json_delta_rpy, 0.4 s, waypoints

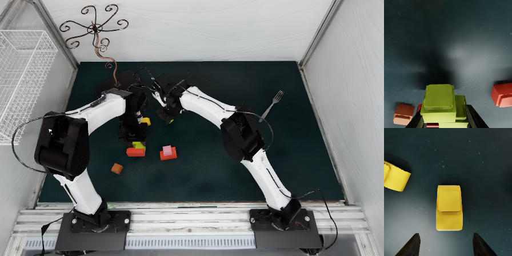R 408 83 64, 28 24 -93, 67 -74 1, 57. L 280 202 60, -14 -2 -99, 0 -100 2, 46. Camera -115 -15 861, 50 1 -87, -1 -100 -1

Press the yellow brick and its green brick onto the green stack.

{"right": {"position": {"x": 12.7, "y": 4.2, "z": -14.2}, "rotation": {"roll": 0.2, "pitch": -0.1, "yaw": -0.2}}, "left": {"position": {"x": 0.1, "y": 0.0, "z": -0.1}, "rotation": {"roll": 0.0, "pitch": -0.1, "yaw": 0.0}, "grip": 0.45}}
